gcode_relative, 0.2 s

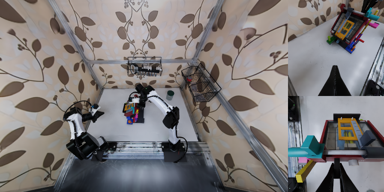R 295 0 219, 1 37 -93, 100 -3 -1, 12. L 223 316 225, 56 -61 -56, -74 -68 0, 0. Camera -140 -64 896, 64 2 -77, 1 -100 -2

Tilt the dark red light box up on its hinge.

T1 G91 G1 X0.0 Y0.0 Z0.0 A0.0 B0.0 C0.0 S0.0
